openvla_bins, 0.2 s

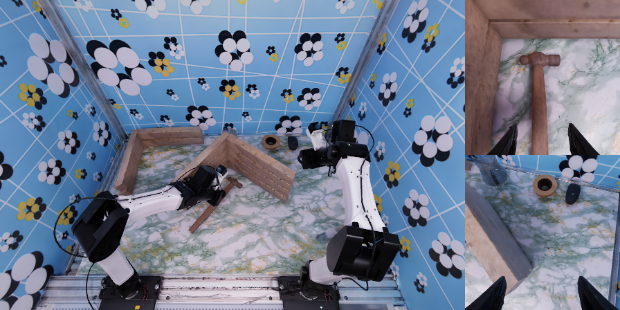R 284 8 793, -16 4 99, 97 -20 16, 71. L -58 152 898, 40 11 91, 79 47 -40, 53. Camera 882, -1 -64 -77

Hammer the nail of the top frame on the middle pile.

128 128 128 128 128 128 198 122 136 101 124 132 139 166
